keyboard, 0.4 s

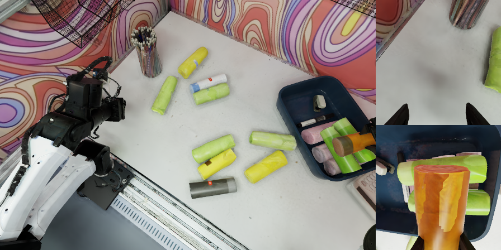R 484 531 178, 6 98 19, 26 17 -95, 34. L -246 585 324, 5 73 68, 100 -1 -6, 60. Camera 699, -1 92 39, 100 1 0

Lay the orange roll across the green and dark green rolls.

R> d1 f34 w1 k1 e1 x34
